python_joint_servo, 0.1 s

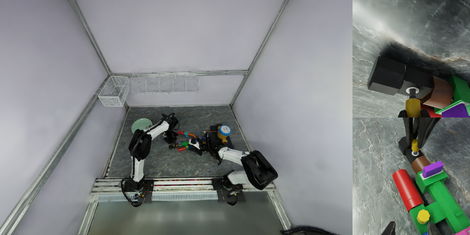R joints 26 80 26 11 -40 -32, 237 -68 72, 23 82 -52, 97 -26 2, 29. L joints -33 116 89 -66 17 -77, 279 63 60, -23 -22 -95, 70 -72 0, 12. Camera -108 38 889, 62 0 -78, -2 -100 -1
right.servo_j([0.452, 1.395, 0.451, 0.194, -0.694, -0.554])
right.gripper.move(0.029)
left.servo_j([-0.579, 2.023, 1.558, -1.160, 0.296, -1.349])
left.gripper.move(0.012)

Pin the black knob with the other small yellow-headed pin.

right.gripper.move(0.030)
left.gripper.move(0.025)
